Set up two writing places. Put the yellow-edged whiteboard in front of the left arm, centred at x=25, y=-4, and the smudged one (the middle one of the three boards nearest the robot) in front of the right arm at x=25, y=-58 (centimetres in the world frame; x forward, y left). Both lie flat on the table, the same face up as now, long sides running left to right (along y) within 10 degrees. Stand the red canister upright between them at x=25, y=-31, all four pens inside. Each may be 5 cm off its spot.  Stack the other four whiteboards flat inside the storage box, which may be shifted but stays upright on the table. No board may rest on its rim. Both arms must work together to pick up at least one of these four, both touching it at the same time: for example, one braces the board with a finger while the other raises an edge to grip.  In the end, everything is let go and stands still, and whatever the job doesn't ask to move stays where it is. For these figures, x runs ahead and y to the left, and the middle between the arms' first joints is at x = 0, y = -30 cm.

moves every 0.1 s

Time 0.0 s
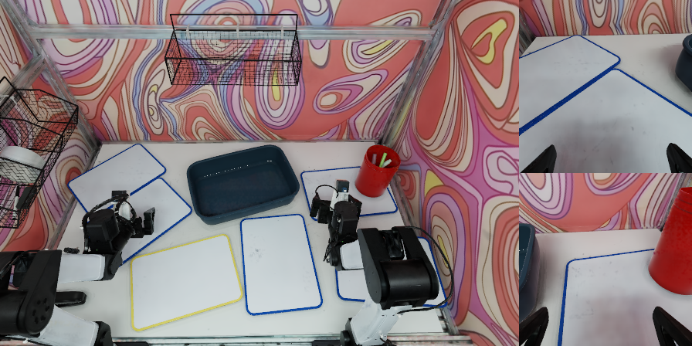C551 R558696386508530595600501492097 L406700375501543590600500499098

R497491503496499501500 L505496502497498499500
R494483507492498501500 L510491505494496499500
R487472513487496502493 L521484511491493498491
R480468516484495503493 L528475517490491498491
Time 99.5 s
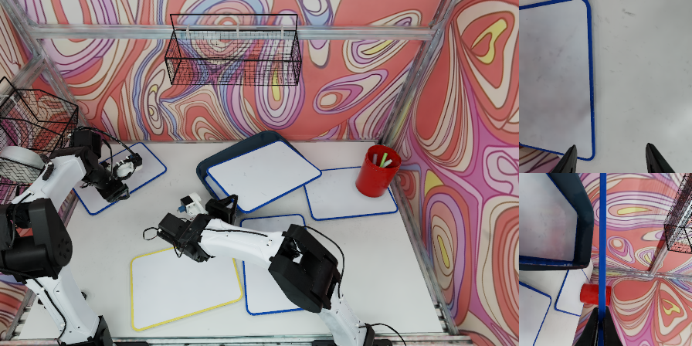C551 R484670369543518588508402517006 L391692389504594534566523429060

R467497532506500506495
R469498533506500507495
R470498534506500507495
R470498535506500508495
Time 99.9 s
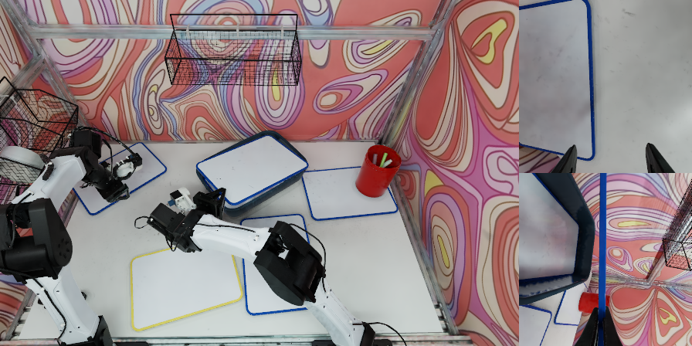C551 R475673377542517589505402517006 L391692389504594534566523429060

R472499533506500508495
R478496526506500509495
R483496524506499509495
R486496522506499510495
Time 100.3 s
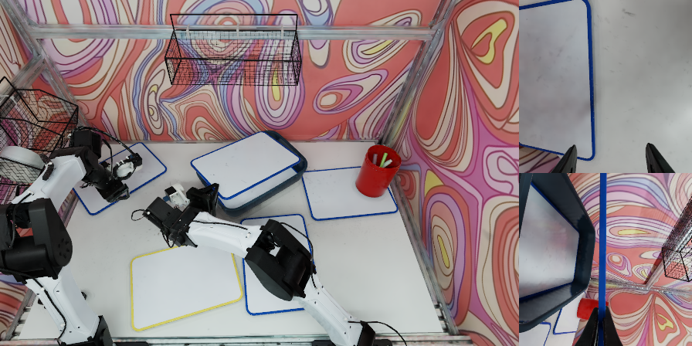C551 R470675383542516590502401516006 L391692389504594534566523429060

R488497522506499511495
R490501521505499510495
R490503520504499510495
R489504519504499510495
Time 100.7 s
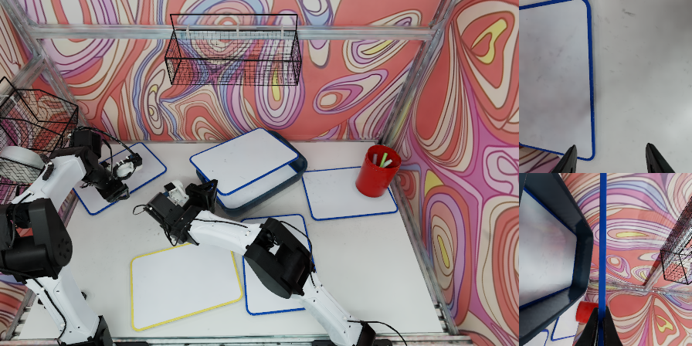C551 R470675386542515590501401515006 L391692389504594534566523429060

R489504518504498510495
R488501519504498511495
R489496517505498512495
R490495515505498513495
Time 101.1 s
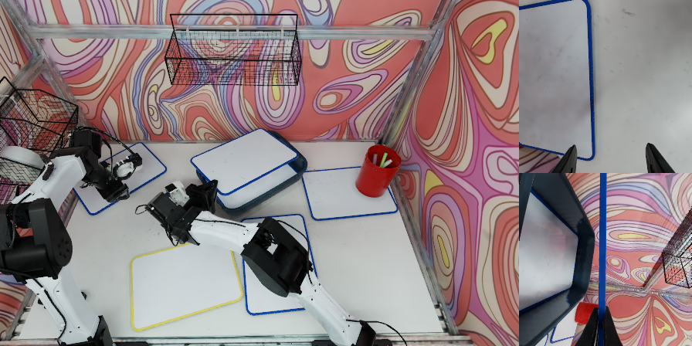C551 R469678387542514590499401516006 L391692389504594534566523429060

R490495513505498513495
R490495512504498513495
R490496512504498513495
R490495512504498513495
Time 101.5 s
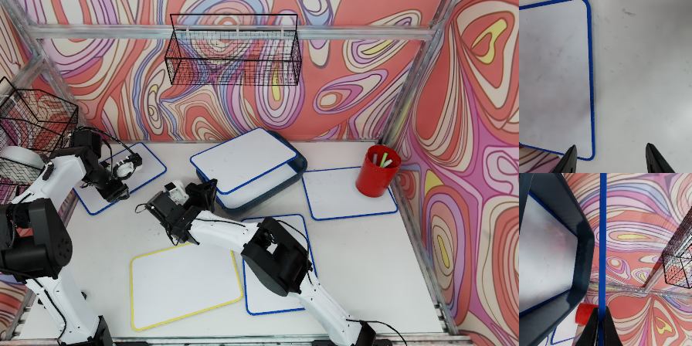C551 R469677388542514590501401516006 L391692389504594534566523429060

R491496510504498512495
R493496508504498511495
R494495505504499509495
R495496503503499506495
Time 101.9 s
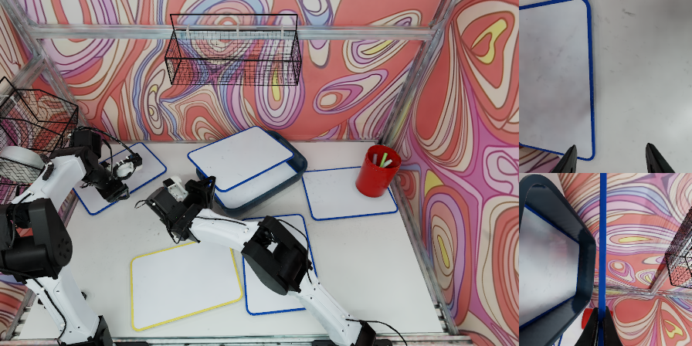C551 R468677390540515590507401514006 L391692389504594534566523429060

R497497501502499503495
R498498500
hold
R501502499
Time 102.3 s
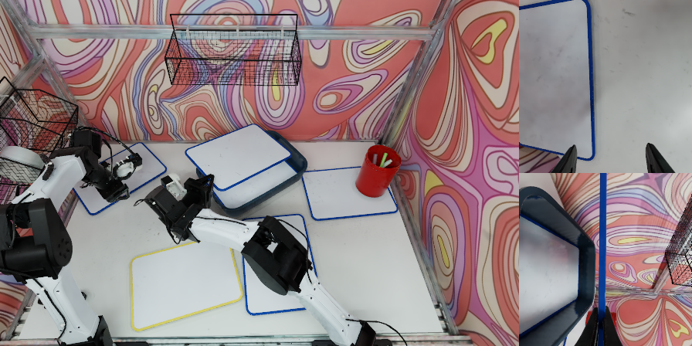C551 R466676391539515591512401511006 L391692389504594534566523429060

R502502499
R502502498
R502502498
hold
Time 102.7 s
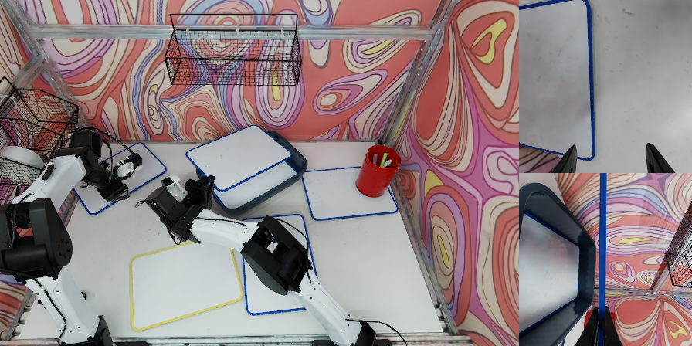C551 R467677391539515591510401512006 L391692389504594534566523429060

hold
R500497499
R500497500
R500497500
R500497500
R500497500
R500497500
R503504500499502502495
R507511501497503504495
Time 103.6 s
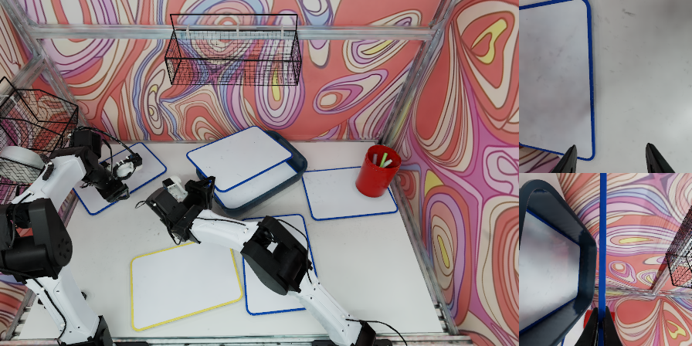C551 R467677391539516591509401513006 L391692389504594534566523429060

R512522503495505507495
R516535506494506508495
R519545509493506507495
R520549510492504505495
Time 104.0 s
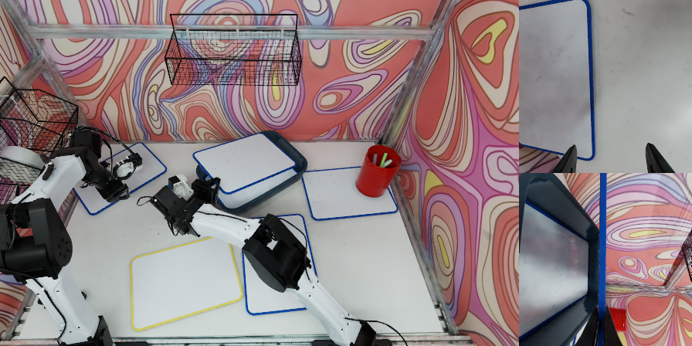C551 R470681392541522588518403516006 L391692389504594534566523429060

R518540510494503505495
R516531510496501504495
R512523508497501504495
R509514508499501504495
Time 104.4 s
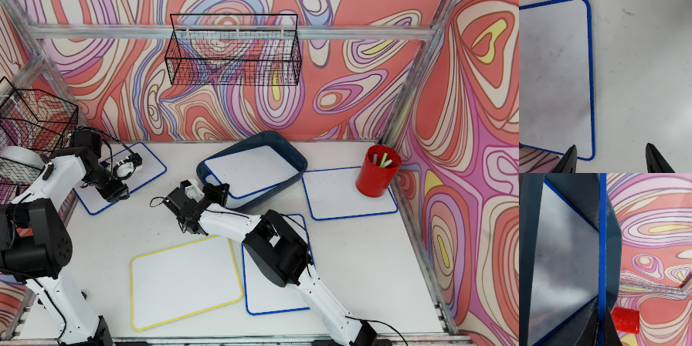C551 R476692395542529586521405523006 L391692389504594534566523429060

R505505506500501505514
R503506504499500505500
R501509501495500508516
R499511499493500512505
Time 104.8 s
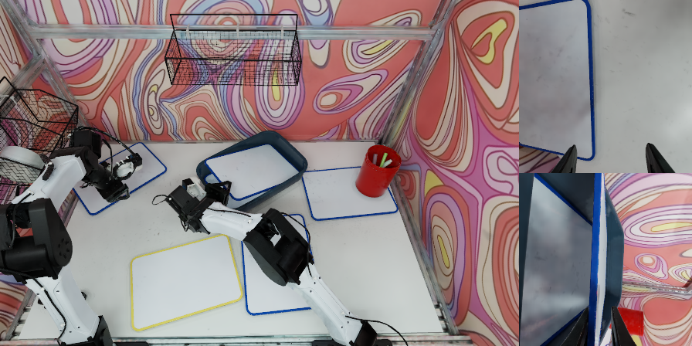C551 R477694396542532585524406523021 L391692389504594534566523429060

R499509499489500516512
R499507500487500519510
R500506500485499522513
R500506499484499523508
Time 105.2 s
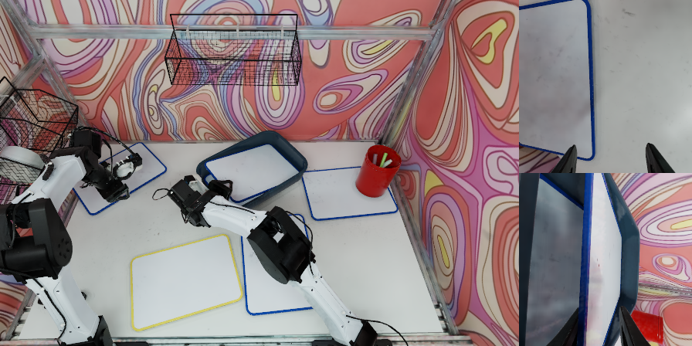C551 R477695396536546581538413533037 L391692389504594534566523429060

R499507497483499524509
R498508496483499524506
R497507496484499524507
R495508495484499525500
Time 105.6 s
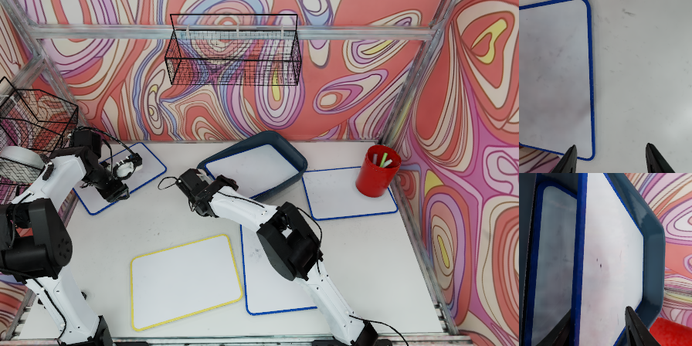C551 R478697396524563574554428544047 L391692389504594534566523429060

R494508494484499525505
R494509493483498525500
R495510492483498524500
R495510492483499524500
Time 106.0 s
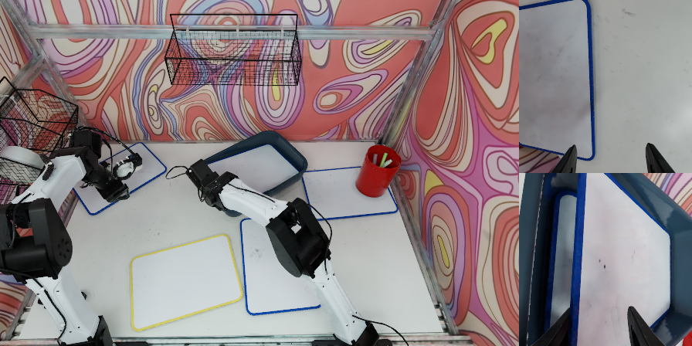C551 R477700396509576564567447553050 L391692389504594534566523429060

R494507492484499524500
R494504493485499523500
R493491491489499518500
R492479491492500513500
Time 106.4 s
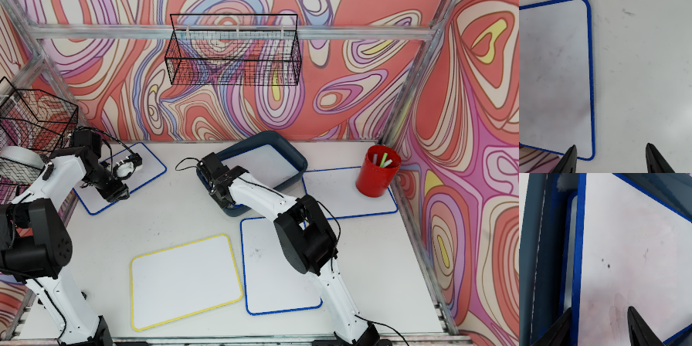C551 R477701395496583555574466558050 L391692389504594534566523429060

R493468489495500509500
R495459489497500507500
R497463490498500506500
R497473490497500505500
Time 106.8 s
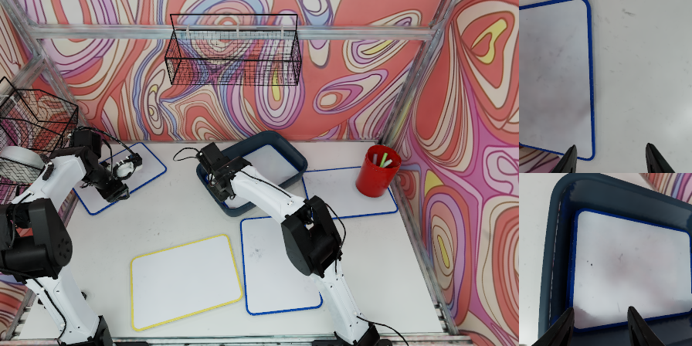C551 R476690394492583556576469558050 L391692389504594534566523429060

R497489490496500503500
R497499491495500502500
R497502492495500502500
R497501494496500503500
